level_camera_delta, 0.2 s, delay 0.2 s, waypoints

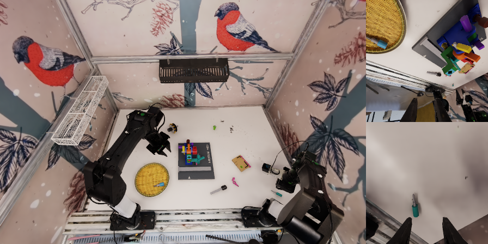R 470 812 266, 1 100 9, 58 -8 81, 36. L -84 667 366, 42 90 -10, 65 -22 73, 22. Camera 883, -1 77 64, 100 1 0

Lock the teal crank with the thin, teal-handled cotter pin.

R501513476490493502501 L500500500501500500499
